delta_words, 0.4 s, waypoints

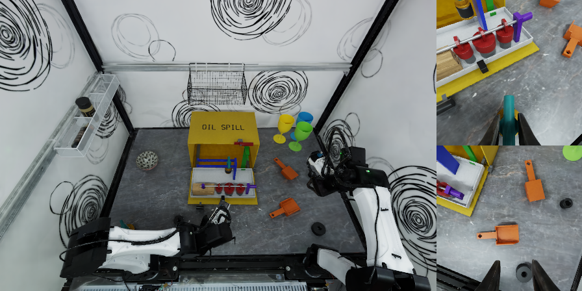R 373 671 367, -17 89 43, 93 0 36, 36. L 25 790 270, 40 65 64, 86 -2 -51, 19. Camera 901, 1 77 64, 100 -1 0

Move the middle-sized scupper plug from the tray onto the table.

R right 0 open 1 L right 8 down 15 near 3 tipaway 2 ccw 1 tipright 2 close 13
